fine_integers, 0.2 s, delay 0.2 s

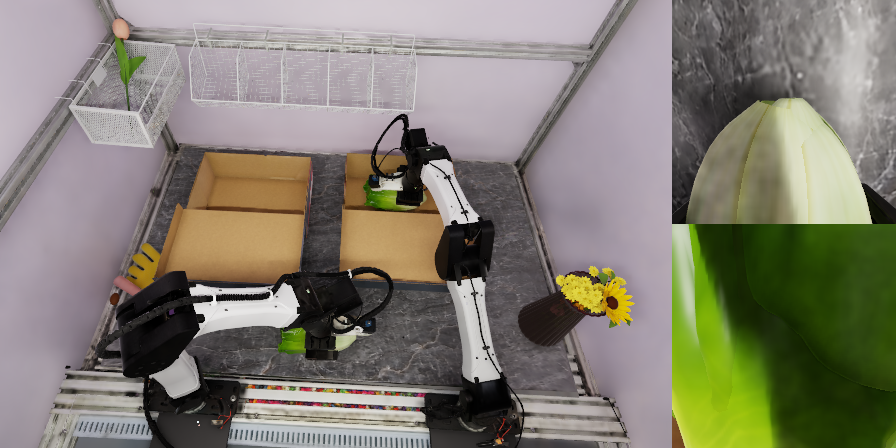R 568 -175 49, 30 8 -95, 95 0 31, 64. L 149 16 40, 10 -19 -98, -100 -1 -10, 91. Camera -118 4 908, 55 1 -83, 5 -100 2
56808,-17490,4920,20767,20987,4140,6448,14856,1612,4008,21623,-21612,3183,9138

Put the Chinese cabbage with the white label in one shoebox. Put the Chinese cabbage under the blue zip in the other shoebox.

56858,-17501,5090,20734,20936,4203,6213,14835,1612,4003,21615,-21643,3158,9123
